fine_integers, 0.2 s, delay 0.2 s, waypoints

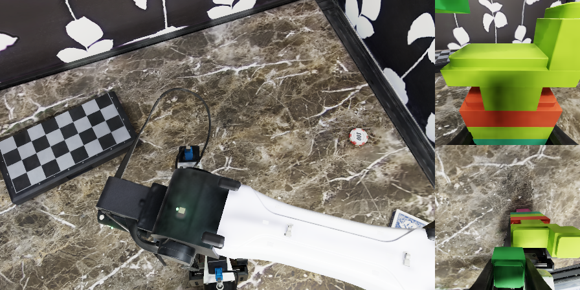R 246 -19 166, 16 -2 -99, -31 -95 -3, 31. L 245 -56 53, 96 -26 -11, -26 -96 1, 63. Camera 132 -15 763, 36 -14 -92, -35 -94 0
24609,-1950,16636,-30895,4970,-2556,3061,24511,-5642,5339,21967,-2839,19550,6279

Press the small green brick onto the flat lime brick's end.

24868,-1843,16544,-30845,4648,-2810,0,24508,-5642,5325,21929,-2817,19570,2153
